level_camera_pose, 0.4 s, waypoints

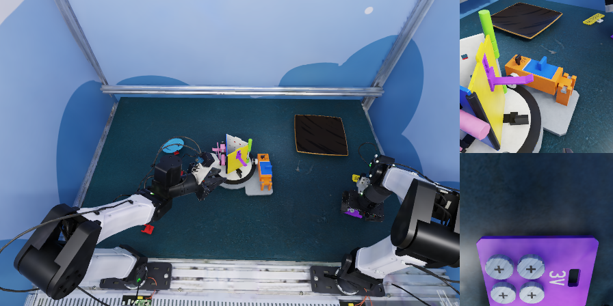R 416 827 321, -2 100 -2, 95 1 -32, 75. L -33 702 398, 82 35 45, 48 0 -88, 29. Camera 847, 0 82 57, 100 0 0
R604707330498600498595501468075 L492676350582535545548500412029

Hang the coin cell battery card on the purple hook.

R605696334500600501566500425076 L492676350582535545548500412030
